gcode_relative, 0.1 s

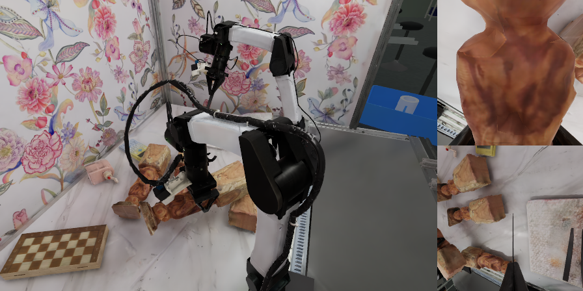R 368 -300 236, 15 46 -88, -11 -87 -47, 2. L 232 159 135, -1 1 -100, 73 -68 -2, 77. Camera 11 595 675, 28 -75 -59, -94 -34 -1

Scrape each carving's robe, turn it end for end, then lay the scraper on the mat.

T1 G91 G1 X0.0 Y0.0 Z0.0 A0.0 B0.0 C0.0 S0.0
T2 G91 G1 X0.5 Y-4.4 Z0.1 A0.0 B0.0 C-4.1 S36.4
